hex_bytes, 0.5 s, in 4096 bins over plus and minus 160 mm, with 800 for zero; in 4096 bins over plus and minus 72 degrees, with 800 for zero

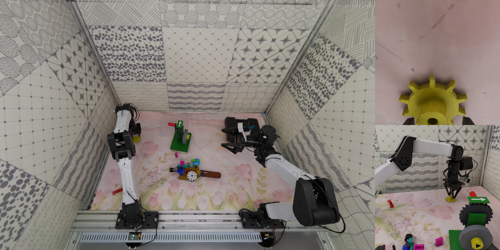R 188 602 420, -99 0 17, 17 1 99, 79. L -339 850 597, 1 100 -1, 95 -1 31, 42. Camera 888, 1 77 64, 100 -2 0

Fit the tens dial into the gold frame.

8008008008008008001CC8077FE8A6800804800875
